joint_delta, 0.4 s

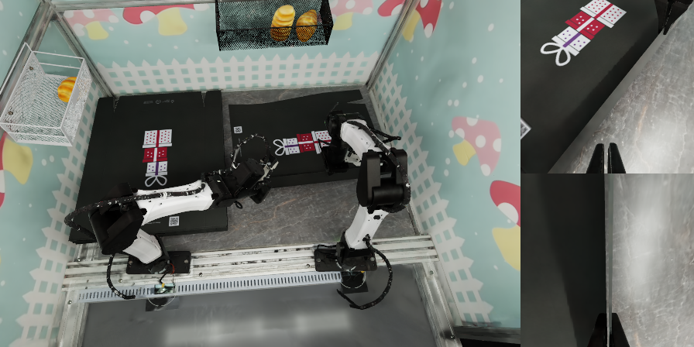R joints 5 105 76 -69 0 88, 297 -279 69, -14 -1 -99, -98 -11 14, 2. L joints -60 89 54 -9 -7 -9, 234 -45 123, 48 -53 -70, -73 -68 2, 0. Camera -166 -7 965, 46 -2 -89, -2 -100 1

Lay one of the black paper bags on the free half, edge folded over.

R493505497482497514498 L506501486525488507501
